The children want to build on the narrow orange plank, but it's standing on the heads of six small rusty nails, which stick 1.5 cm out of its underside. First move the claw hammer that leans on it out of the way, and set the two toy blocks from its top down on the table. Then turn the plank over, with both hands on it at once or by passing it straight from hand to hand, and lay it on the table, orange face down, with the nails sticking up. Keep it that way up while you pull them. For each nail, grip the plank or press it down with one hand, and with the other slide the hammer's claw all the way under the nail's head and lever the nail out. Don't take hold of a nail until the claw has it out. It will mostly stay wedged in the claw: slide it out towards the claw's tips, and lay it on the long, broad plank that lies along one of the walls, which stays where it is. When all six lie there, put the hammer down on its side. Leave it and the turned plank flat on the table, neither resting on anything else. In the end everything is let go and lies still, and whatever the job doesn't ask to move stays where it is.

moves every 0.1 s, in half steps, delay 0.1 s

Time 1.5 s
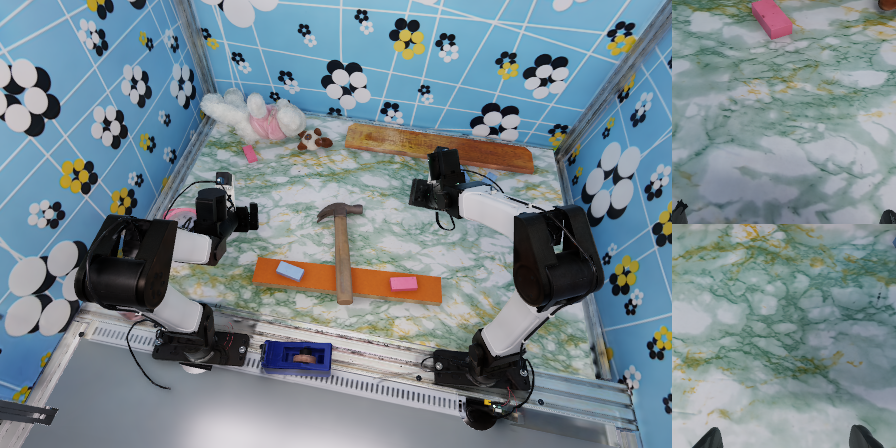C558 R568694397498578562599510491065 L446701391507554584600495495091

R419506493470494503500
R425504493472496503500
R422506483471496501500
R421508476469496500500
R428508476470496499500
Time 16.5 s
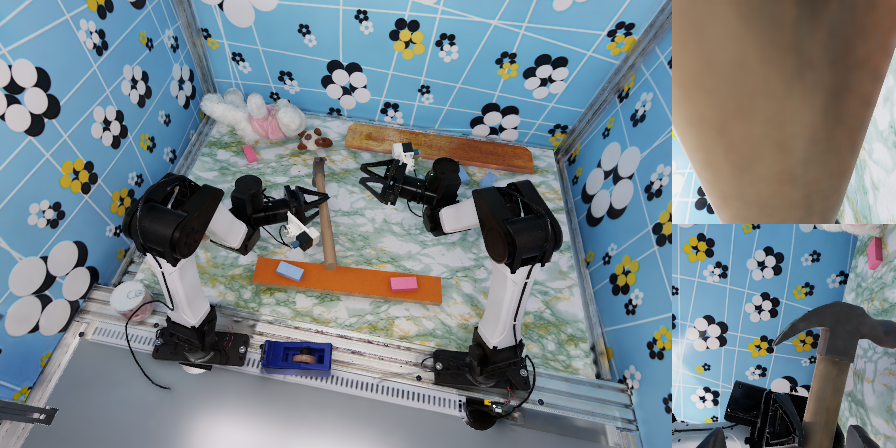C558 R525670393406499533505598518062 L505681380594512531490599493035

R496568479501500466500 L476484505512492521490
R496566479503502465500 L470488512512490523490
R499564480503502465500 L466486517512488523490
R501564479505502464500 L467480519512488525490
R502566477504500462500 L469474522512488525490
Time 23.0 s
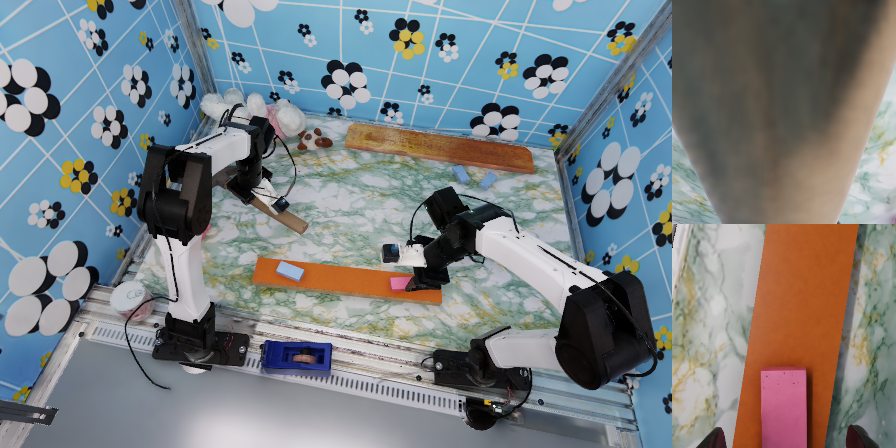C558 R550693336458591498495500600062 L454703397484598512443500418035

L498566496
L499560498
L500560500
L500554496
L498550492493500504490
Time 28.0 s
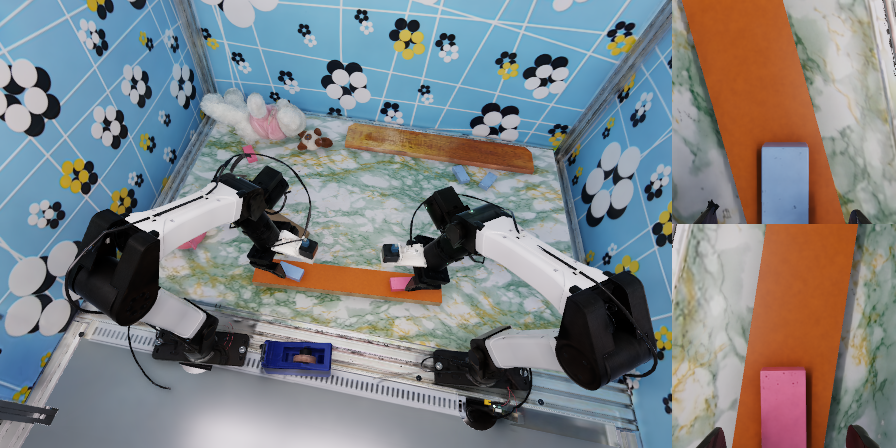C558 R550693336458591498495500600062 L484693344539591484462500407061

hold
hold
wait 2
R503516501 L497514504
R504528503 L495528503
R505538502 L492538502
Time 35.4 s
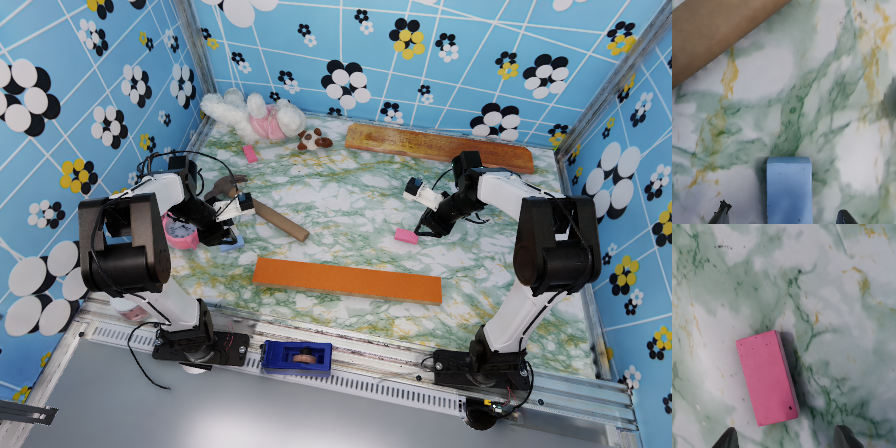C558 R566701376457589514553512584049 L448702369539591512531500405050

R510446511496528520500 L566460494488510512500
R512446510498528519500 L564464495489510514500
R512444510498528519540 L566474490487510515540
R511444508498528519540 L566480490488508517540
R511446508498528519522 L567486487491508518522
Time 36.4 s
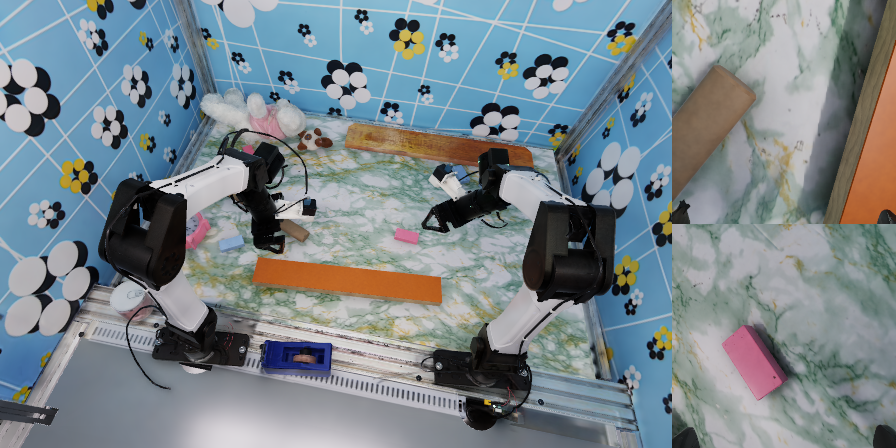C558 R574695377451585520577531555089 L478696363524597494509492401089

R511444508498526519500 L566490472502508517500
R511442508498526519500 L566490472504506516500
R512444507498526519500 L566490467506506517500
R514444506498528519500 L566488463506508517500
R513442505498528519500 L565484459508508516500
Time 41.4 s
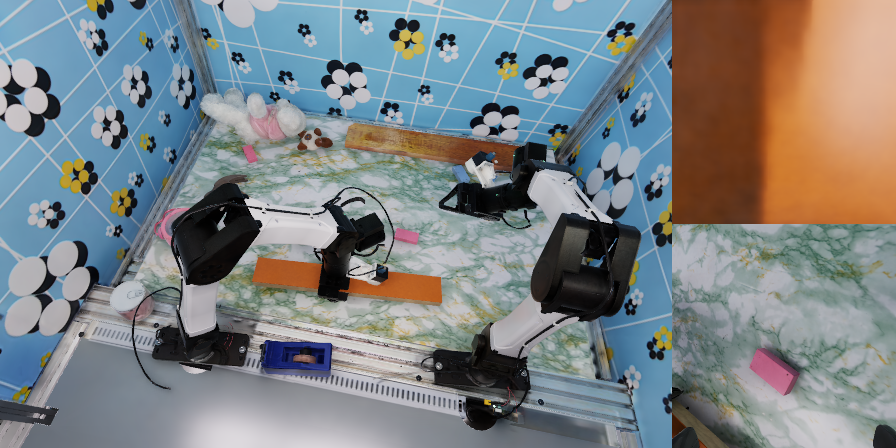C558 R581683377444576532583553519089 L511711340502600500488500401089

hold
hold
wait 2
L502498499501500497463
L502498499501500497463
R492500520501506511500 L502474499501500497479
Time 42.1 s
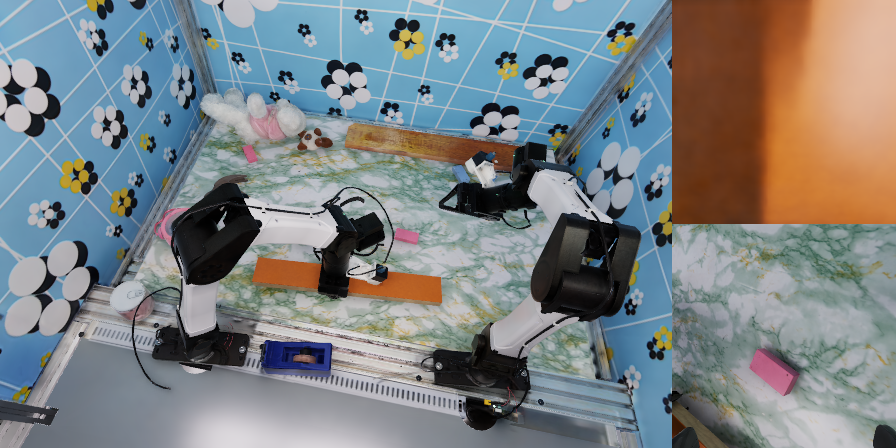C558 R581683377444576533583553519089 L511711341502600500488500401069

R481498538504512521500 L501452502501500497489
R477496547503514525500 L504422507505504497488
R472500547503514530500 L505394515512508496488
R472500543503512528500 L512374523516510492490
R469498545503512530500 L520376539530518485490
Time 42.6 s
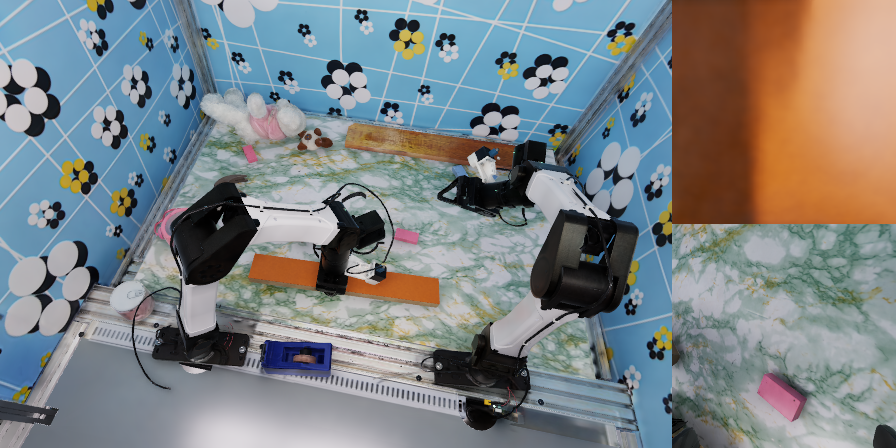C558 R581682383441571539580559514089 L509707340498600499486499401065

R464494549506512530500 L521388552540526482490
R460494551507510532500 L519408560547530483490
R460494551505510533500 L520418568550534484490
R462492550505510533500 L525422573552534479490
R463490547506508535500 L529422573554536473490
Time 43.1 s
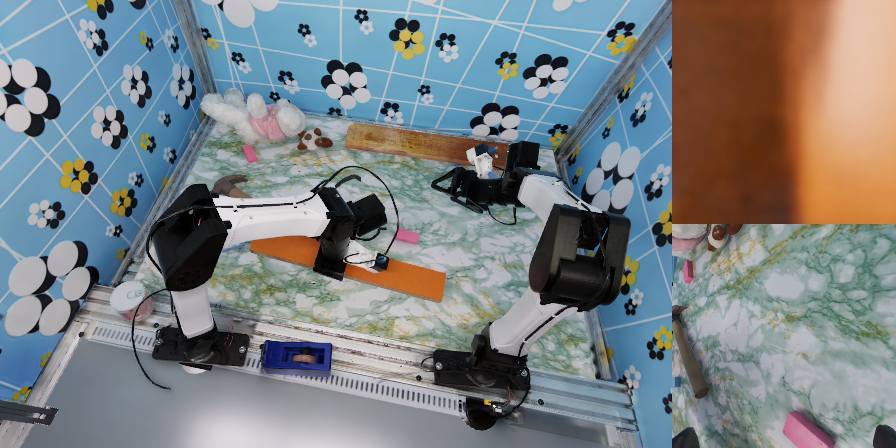C558 R577682391435560547571570509089 L510695348503599517471517406065

R460486542504506536500 L531420576555534471490
R459484538504504536500 L537414580556534465490
R456482533504500536500 L544408583556534461490
R456482528503498537500 L546404584559534457490
R456482524503496537500 L551400584557534454490
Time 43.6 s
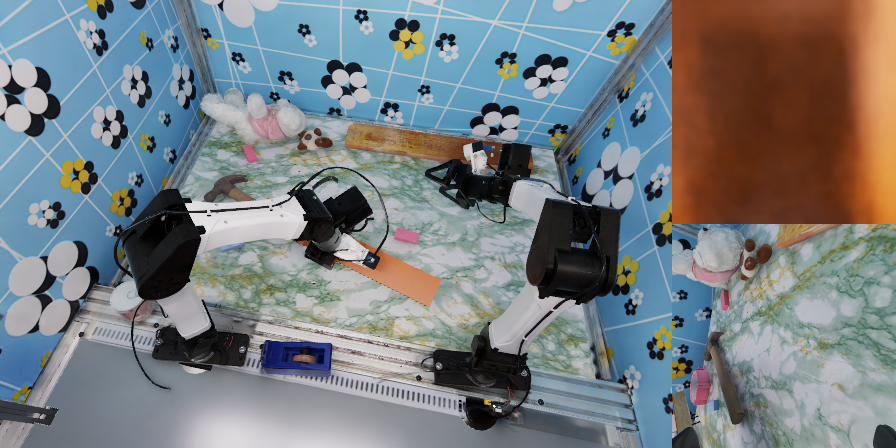C558 R572680397428546552557582507089 L510692357517592534454538420065

R456480520502494535500 L557394583558536451490
R454480516502492535500 L561390582557536447490
R456478515501490533500 L566384579557536445490
R458480510500490531500 L566380574556536441490
R468486507500490522500 L565382559548528447490
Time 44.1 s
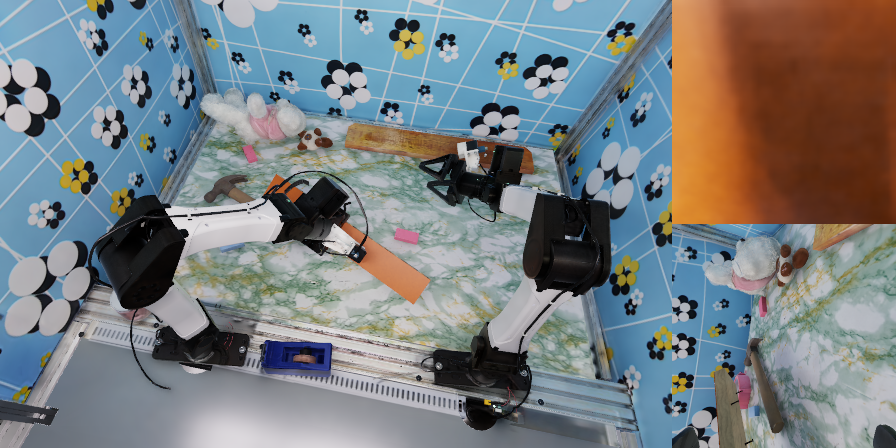C558 R566678399420532551540591507089 L510690368536581546446558439065

R468486503500490522500 L565374559547530446490
R474490502502492517500 L562376545540522451490
R468492498500490518500 L561376550543526447490
R463492494499486521500 L556378555546528444490
R459490489496484524500 L556380559547532441490
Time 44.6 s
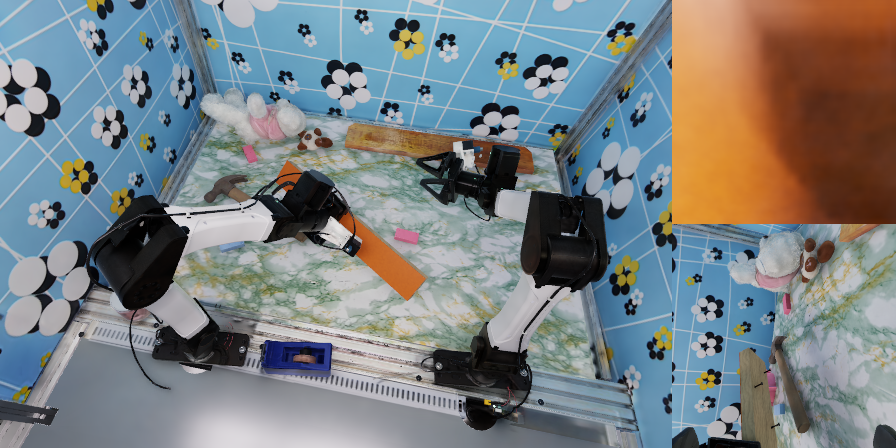C558 R562676400416523549529595507089 L513688374552571548448571453065

R459492485495482525500 L557382561549532438490
R458490478495480525500 L562384558549536438490
R457488477496478524500 L562390552548538438490
R461488475495476522500 L558388549548538438490
R463488474496478520500 L557382548549538438490
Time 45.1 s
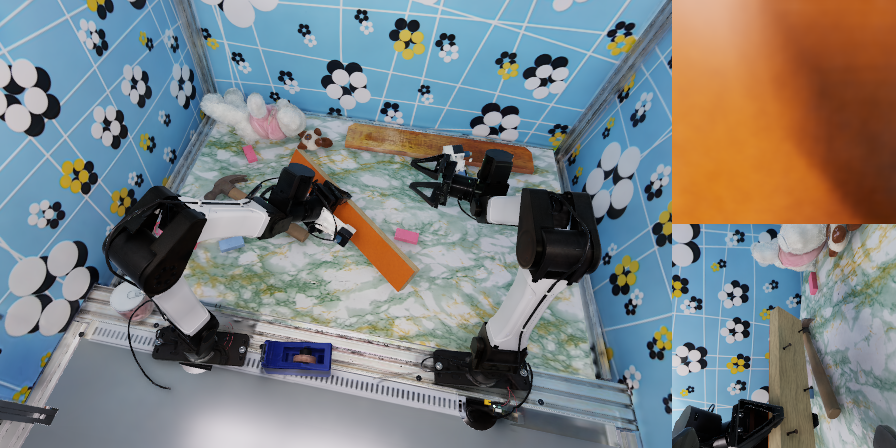C558 R556675396409512541515599504089 L515687383571554546458584466065

R466488477497480517500 L554378545549538438490
R468490476497480517500 L549378540549538438490
R464492478498482514500 L547376537548538438490
R463494478497484513500 L545370538548536438490
R470494484500488509500 L543364528545530446490
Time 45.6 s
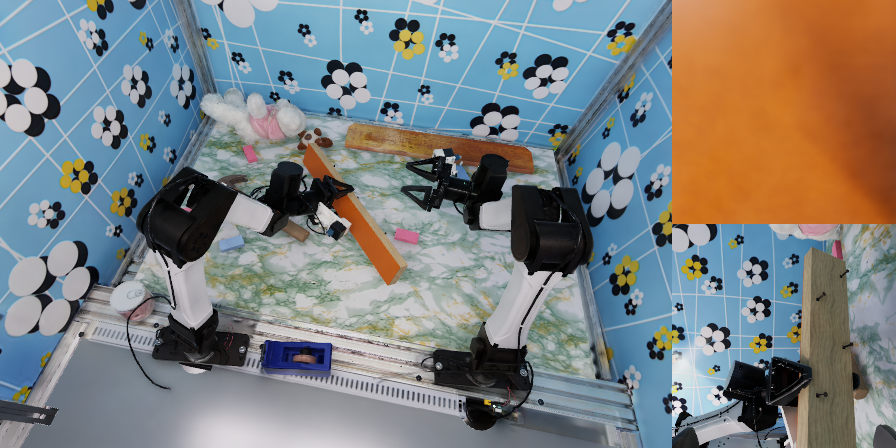C558 R552673392405504531504600501089 L519690390586534538472593477065

R479494490501492506500 L537358520542522455490
R479498493502494504500 L530362512540520460490
R471502492 L527374514538518463490
R466506490 L524388517534516465490
R467506492 L521398519531512469490
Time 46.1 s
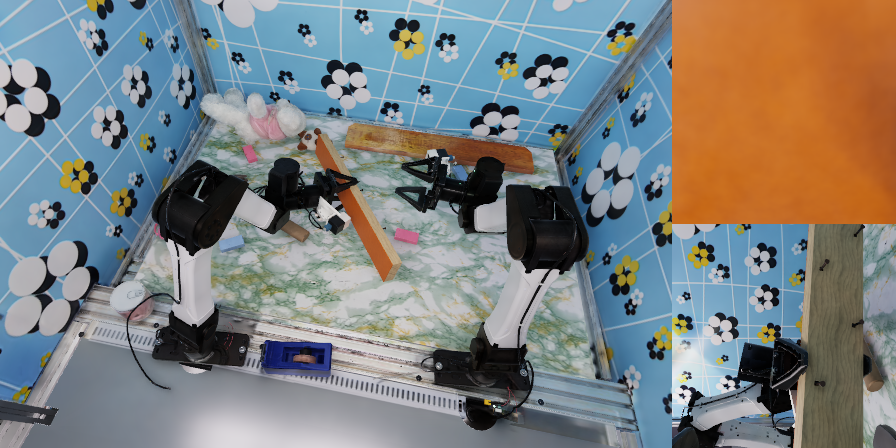C558 R548672390404501527501600501089 L522685392593520532484598486065

R473504495501500502500 L518402518530512470490
R475502499 L517400516531512469490
R476500501502502504500 L517398516532512471490
R476500501 L514400515531510471490
R483500502 L515402513530510474490
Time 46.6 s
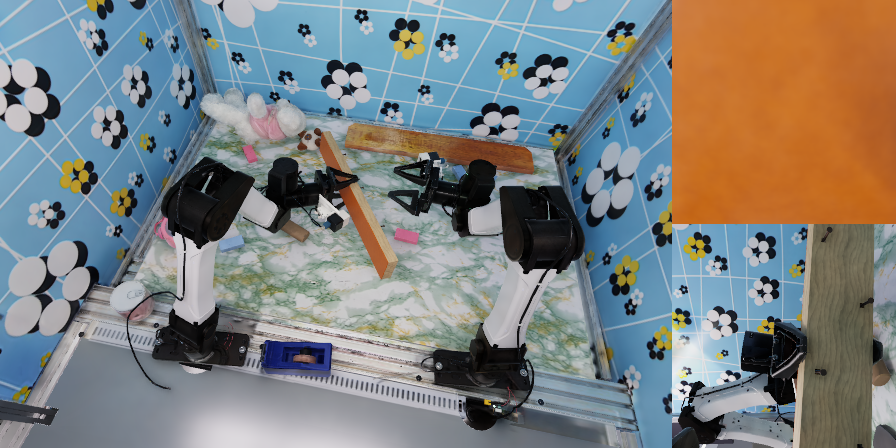C558 R543672388403500525500600500089 L523684394595514529489599488065

R488504504 L514404511529508477490
R492506506 L513406509529506477490
R492506506 L512408510527506478490
R491506504 L512410510527504478490
R493506504 L509418509524504481490
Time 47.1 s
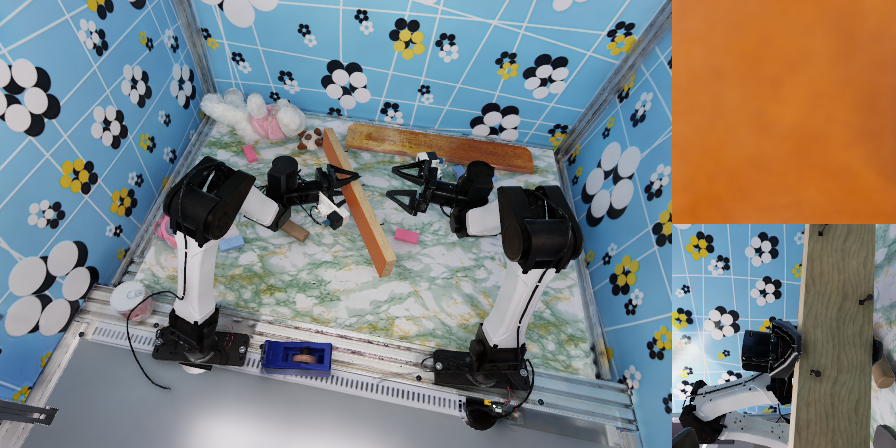C558 R542672388403500525500600500089 L524681395596510527493599491065

R495504503 L504436504522502485490
L501458502515500490490
L500470500513500494490
L499480503507498496490
L499486503
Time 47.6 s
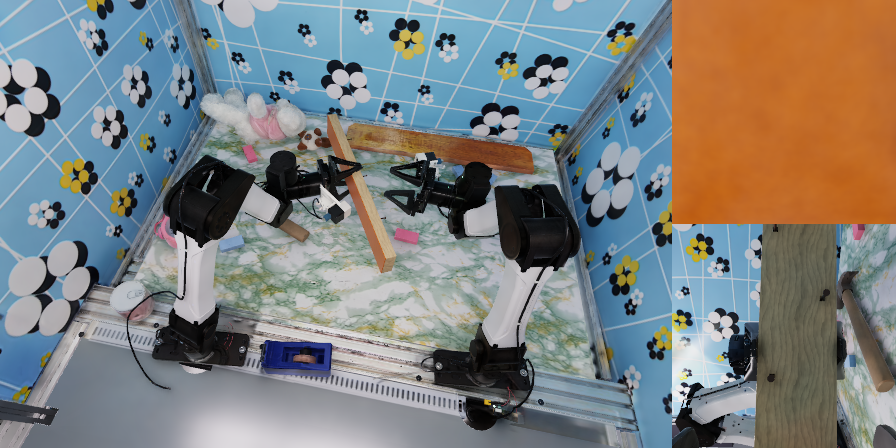C558 R542672388403499526499600501089 L525674395597501525499600499065

L499490503
L499492503
L499492503
L499492503
L499492503
L498492501
L498496501
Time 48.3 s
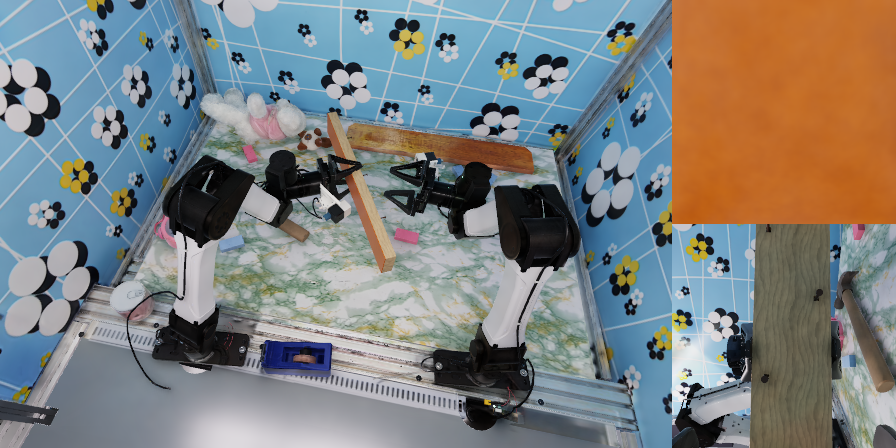C558 R542672388403499526499600501089 L525673395597500525500600500065

hold
L501506502
L501506502
L501506502
L500506500
L500506500
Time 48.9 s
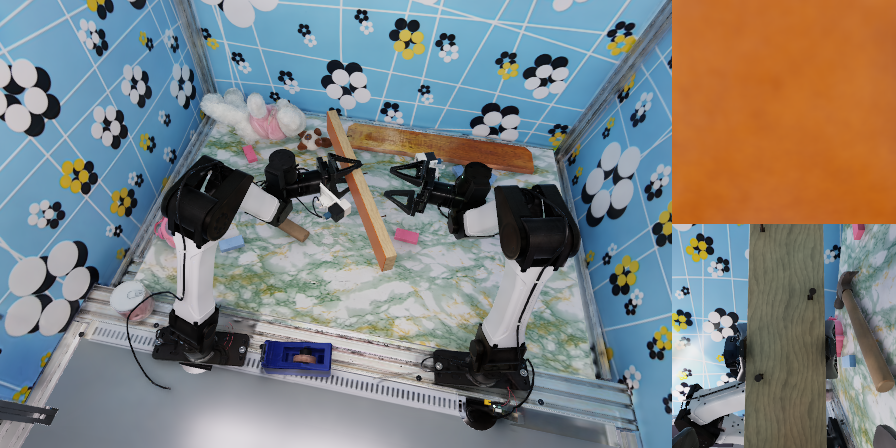C558 R542672388403499526499600501089 L525672395597500526500600501065

L500504500
L500504500
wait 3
R477500494500498500500
R452500488
R457500490
R457500490498500501500
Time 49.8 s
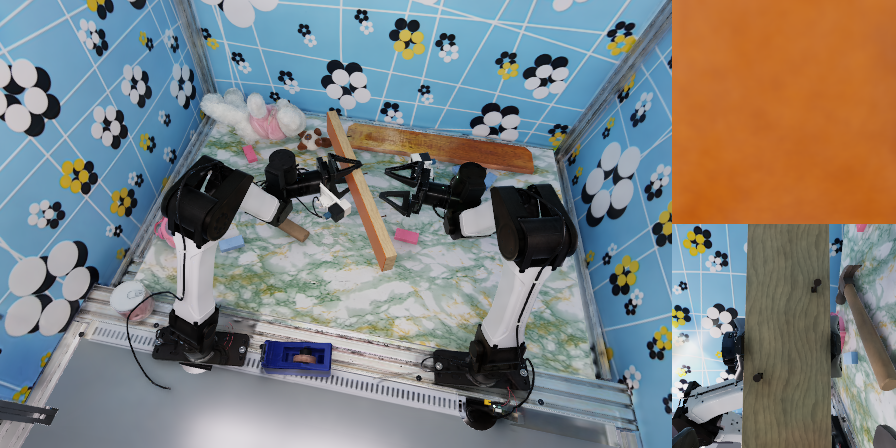C558 R537672386403499523499600501089 L525672395597500526500600500065

R466500495
R466500495497506499500
R476498496
R480498496
R487492500503506501500
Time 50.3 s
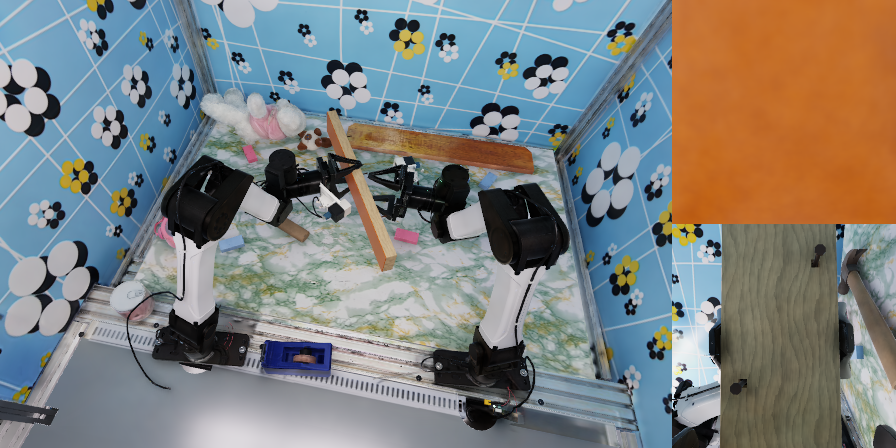C558 R529673384402500522499600498089 L525672395597500526500600501065

R483490497503506501500
R482488495504504500500
R485488496504504500500
R487488497504504500500
R487488497504504500500
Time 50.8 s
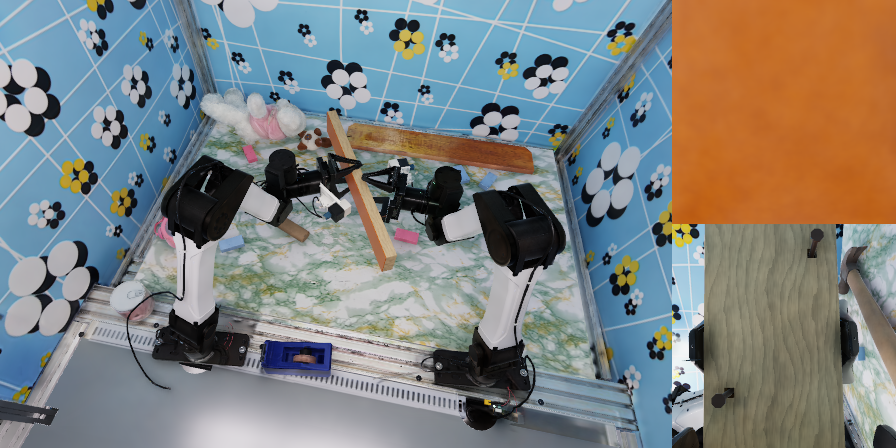C558 R525674383403500522500600497089 L525672395597500526500600501065

R490488498504504500500
R496488500504504500500
R500486500504504500500
R503486501504504500500
R504486500505504502500
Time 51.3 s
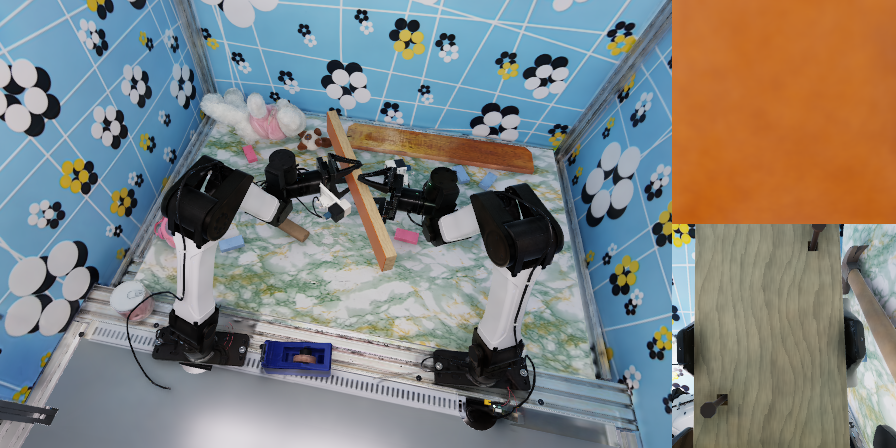C558 R523674383403500523500600497089 L525672395597500526500600501065

R504486498505502502500
R502486499505502502500
R502484499505500502500
R500488500
R500494500
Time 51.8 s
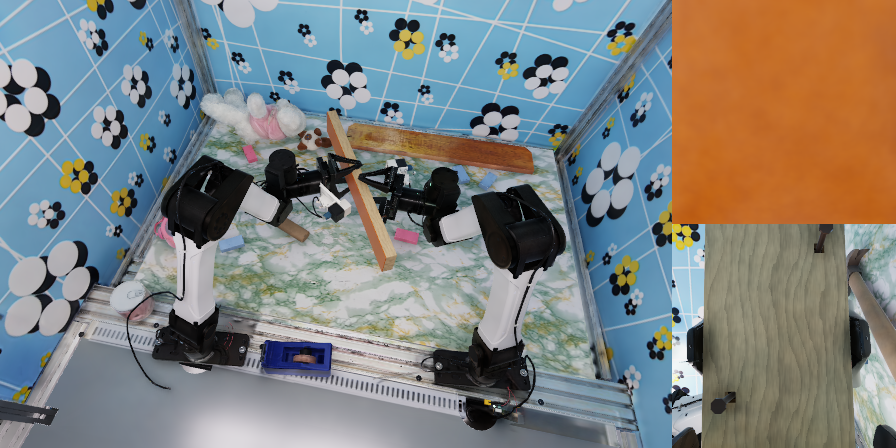C558 R523673383403500524500600498089 L525672395597500526500600501065

hold
hold
hold
hold
hold
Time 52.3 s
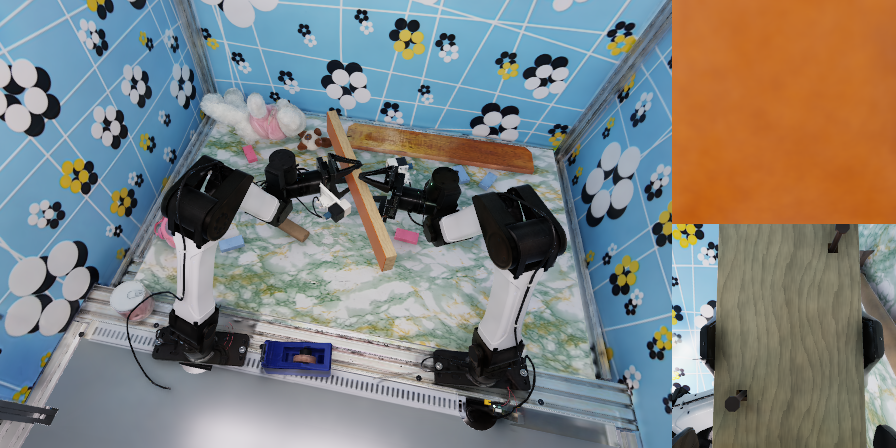C558 R524672383403499524499600500089 L525672395597500526500600501065

hold
R500500500500500500463 L500502500
R501500502500500500463 L500504500
R501500502500500500479 L500504500500500500524
R501498502502500499488 L500506500500500500524
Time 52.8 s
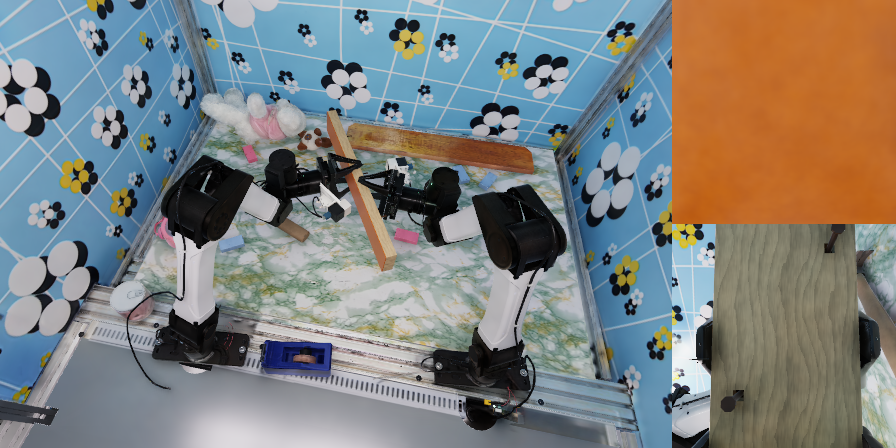C558 R524672383403500524499600499065 L525671395597499526500600501067

R501498502502500499488 L500508500498500501517
R500494500504500500488 L499520498494500505500
R500494500 L499520498494500505500
R500494500 L499520498493500504500
R500494500 L488520495494500505500
R500492500 L476518492494500505500
R498492501 L450518485494500505500
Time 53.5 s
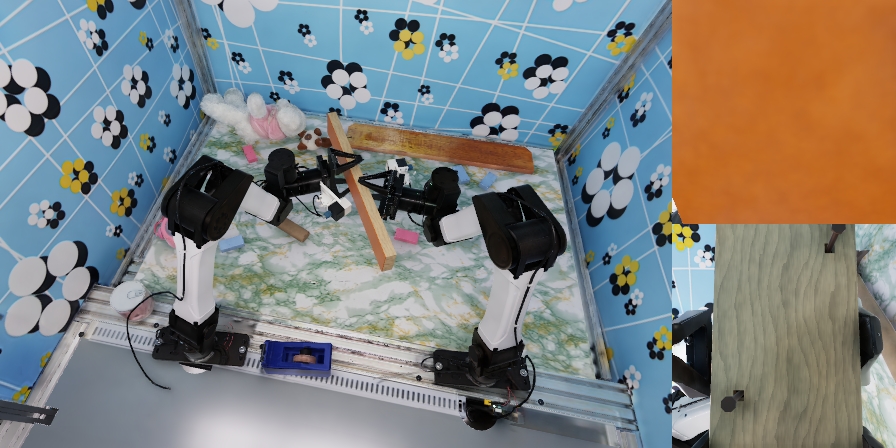C558 R524673383403501525500600498065 L525670396597498526501600503088

R500492500 L428516476495500503500
R500488500508500503490 L416512475494498505500
R500488500508500503490 L415508477493496508500
R500488500508500503490 L439506481493498508500
R500490500509500496490 L463520498484494512500
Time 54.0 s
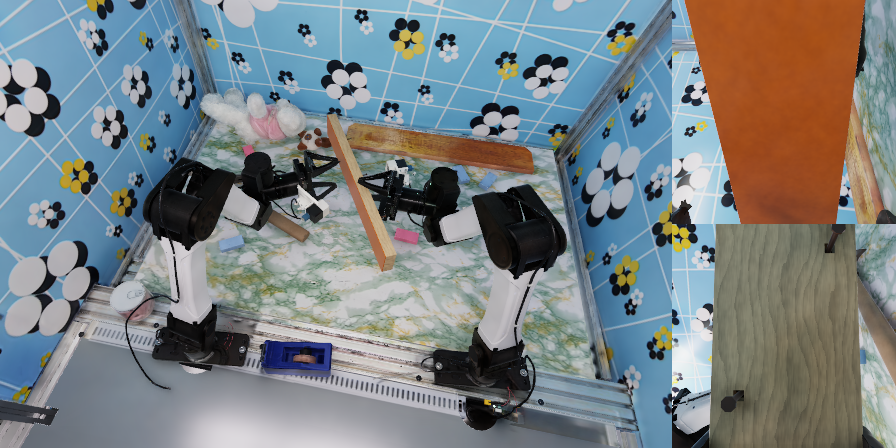C558 R524674383403501525500600497065 L509673396595501532499600500088

R498494501508500489490 L481540516475490517500
R498496501510500484490 L483554533469482522500
R499490503508500480490 L481554547467474523500
R500486504512500479490 L475552557466468526500
R498484505512498479490 L472556561463466529500
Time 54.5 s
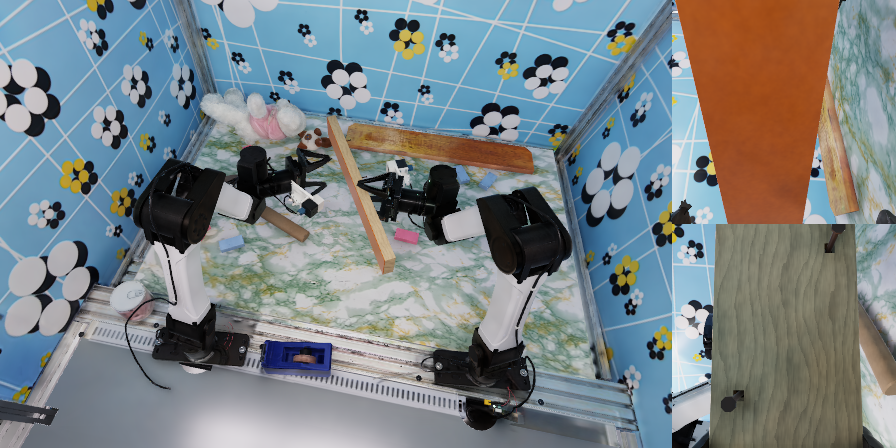C558 R524675383403507525508600500065 L505678402590513540490599489088

R496486506511498477490 L468558556461466530500
R497490504510498475490 L464562549461466533500
R496492500510498475490 L459568534461468533474
R496492497509496473490 L454570520460472536474
R496490496511496472490 L448568508461474537485
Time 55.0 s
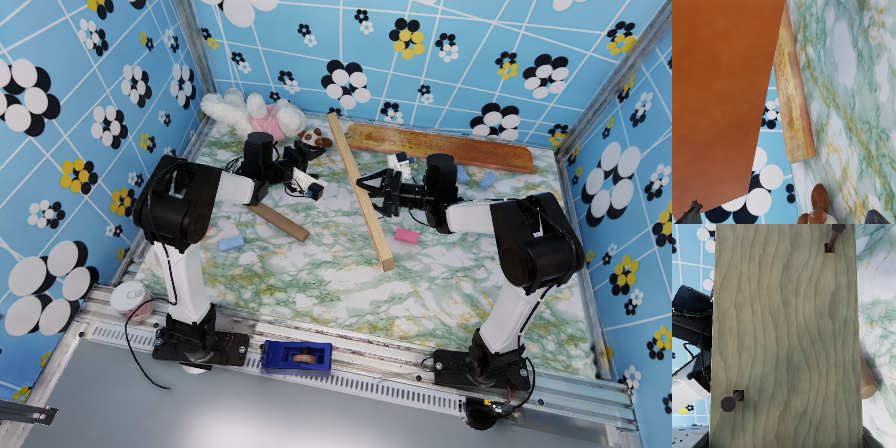C558 R524676384405520526522597506065 L500684414577535554479593470070

R496488496510496471490 L445562501461476539500
R495486494514496469490 L440560492462478541500
R496484493513494467490 L439556485461480544500
R496486491513494462490 L436552483461480544500
R497486490514494460490 L434550479460480545500
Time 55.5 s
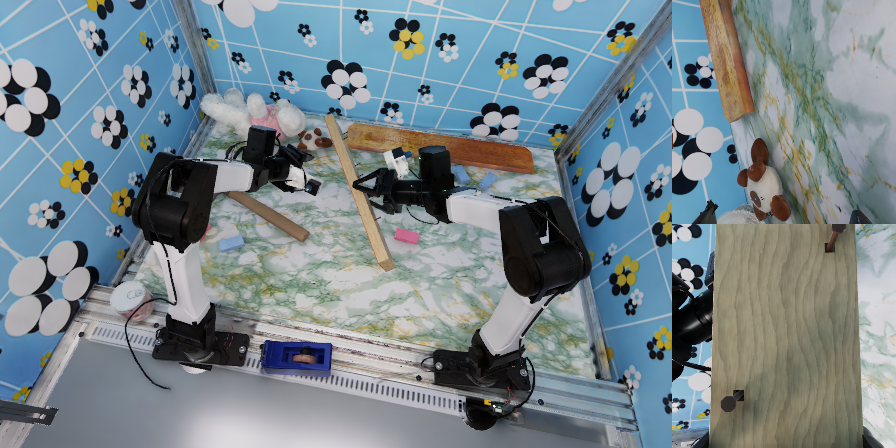C558 R524677385411536528541590512065 L491693417558560555466579450062

R499488489515494454490 L429548470460482546500
R501488488516494452490 L428550462459482547500
R498492487515494450490 L426548450457486548500
R498494487515494450490 L424544442454490547500
R494500487515496450490 L422536432454492547500
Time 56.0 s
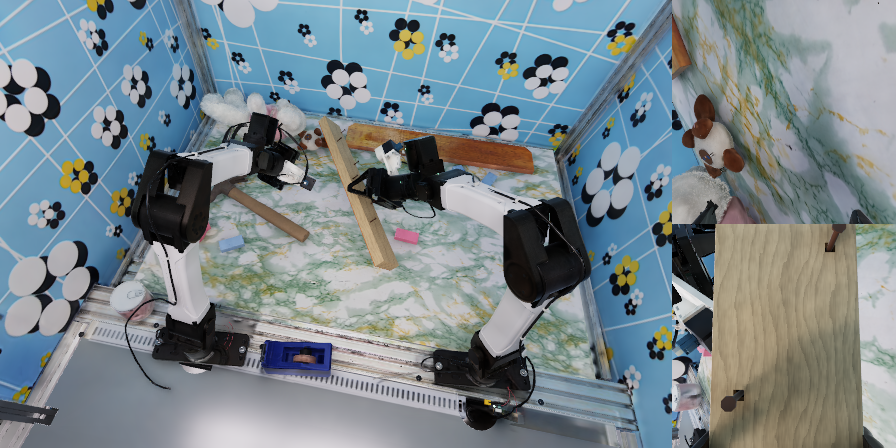C558 R523679385425558530565573522065 L480695417534579550455561434062

R490506489516496452490 L420532424452494548500
R487514491516498452490 L418530416451496549500
R484518495516500452490 L416522412450498552500
R484526499514502451490 L414518411450498552500
R484532504513502449490 L412518408448496553500
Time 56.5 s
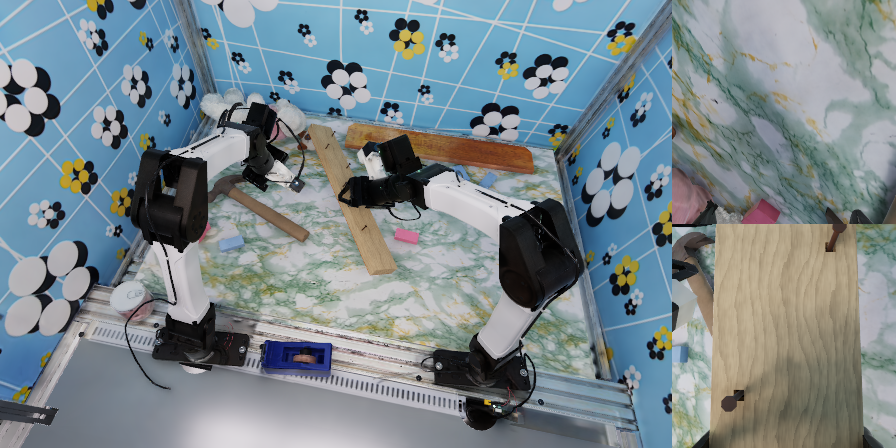C558 R519682383443574536582547532065 L467694411509593536447535423062

R488538504513504449490 L421550412450498547500
R490538503513506449490 L431578418453498541500
R499526503509506460490 L448574432461500530500
R498534505509506460490 L465556444470500520500
R499544507513506458490 L476532452478502513500
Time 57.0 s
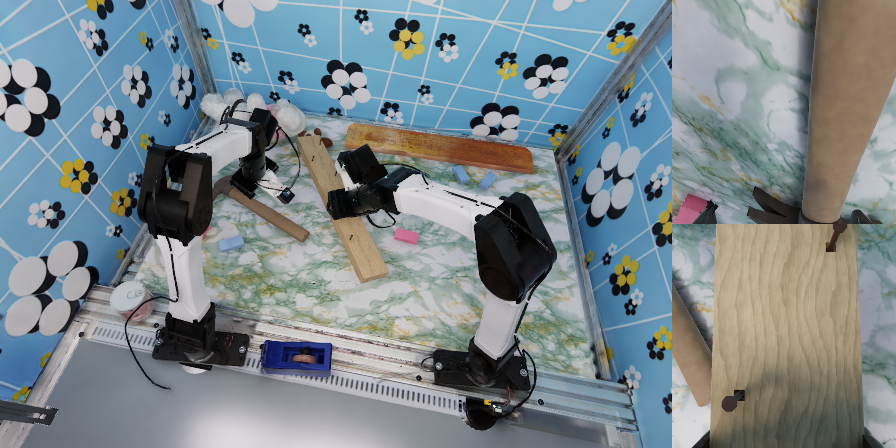C558 R513689382463583541590521537065 L457700404487597521444510418062

R502536508510508466490 L485522456479502508500
R504542503505506475490 L488522457481502507500
R508536507505506484490 L488522457480502505500
R510534511505508488490 L488522457480502505500
R512536510505508491490 L490520462482502504500
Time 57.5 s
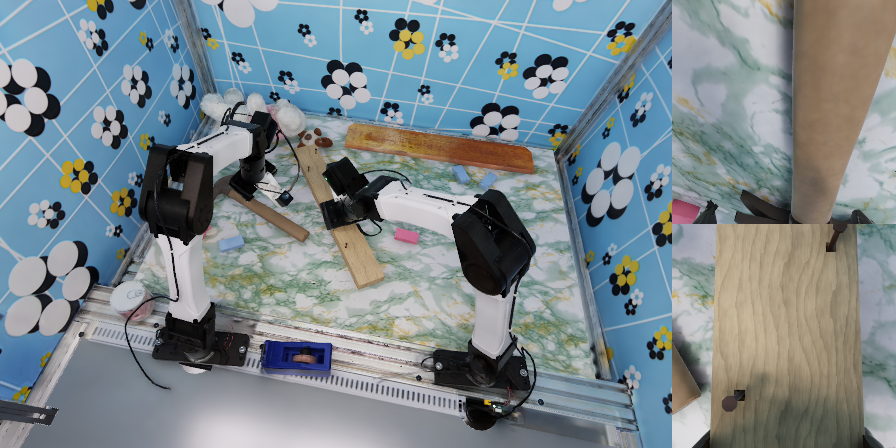C558 R512697382475586545592506539065 L455701402485597518444507418062

R511540504502508490490 L493514472487502504500
R511540499500506491490 L496508484492500502500
R511536499500506491490 L498506492
R510532497500506491490 L500504496
R510530497500506491490
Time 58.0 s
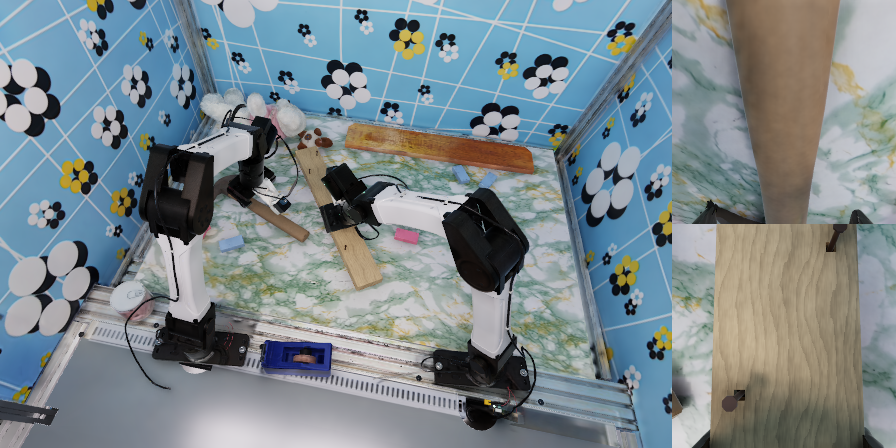C558 R512701383477585546592504538065 L454703398483598512443500418062

R508530498500506491490
R510528497498506492490
R512524496498506492490
R513520496498506492490
R513516496498506492490
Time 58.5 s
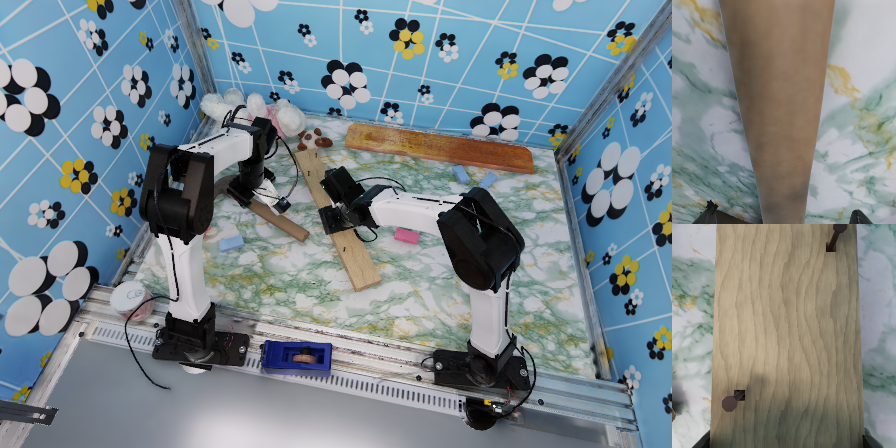C558 R511704383477585547592504538065 L454703398483598512443500418062

R513516496498506492490
R513516496498506492490
R513516496498506492490
R511512495497504495490
R509508496
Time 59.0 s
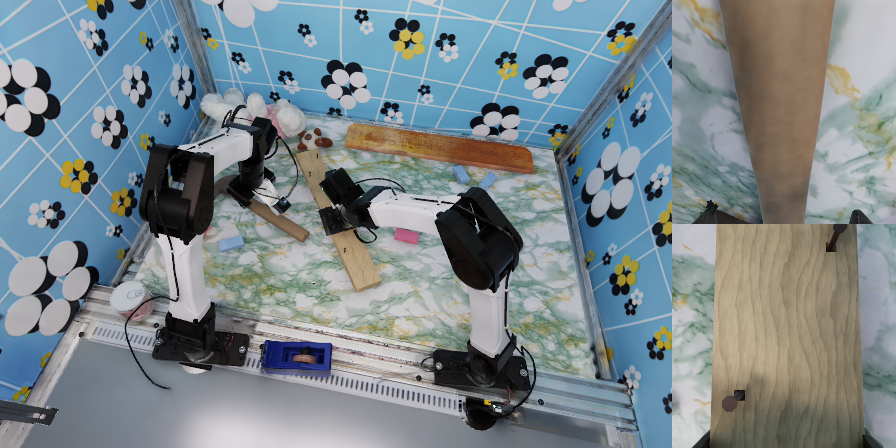C558 R512705383479586548593502537065 L454703398483598512443500418062

R507504496
R505502497
R504502496
R503502496
hold
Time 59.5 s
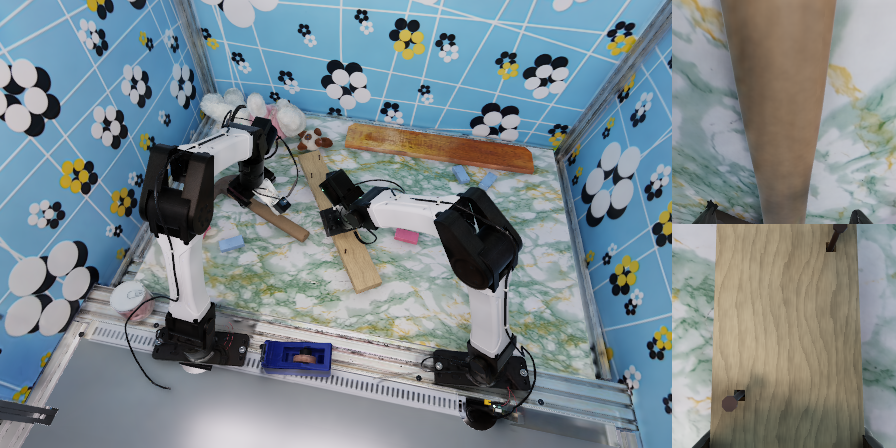C558 R513706383481586547593501536065 L454703398483598512443500418062

hold
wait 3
R499514503 L497500504
R499528503 L492500506
R500532504 L487500511
R498530505 L484500512
